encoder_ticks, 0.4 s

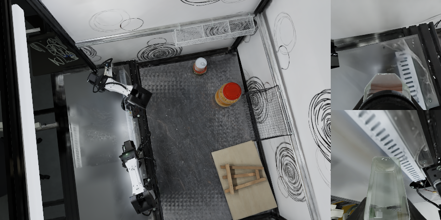R joints 99 91 67 -80 -18 44, -89 -109 102, -25 -33 -91, 80 -60 0, 44. L joints 142 64 42 -51 32 64, -123 489 98, 12 52 -84, 97 -23 0, 44. Camera 139 -16 1537, 3 15 -99, 98 -18 0
3174,3086,2807,1137,1844,2544,44,3668,2774,2521,1473,2407,2781,44

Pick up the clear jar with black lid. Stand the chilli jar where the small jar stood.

3113,3062,2807,1138,1821,2613,0,3478,2654,2479,1454,2361,2610,0
